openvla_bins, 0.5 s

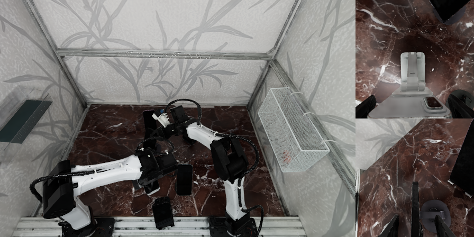R -118 80 897, -84 25 49, 41 -31 86, 48. L -133 256 775, -20 36 91, 87 -36 33, 95. Camera 886, 2 -64 -77

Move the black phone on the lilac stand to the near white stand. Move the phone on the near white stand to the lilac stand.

128 128 128 129 128 128 12 128 128 128 128 128 129 156
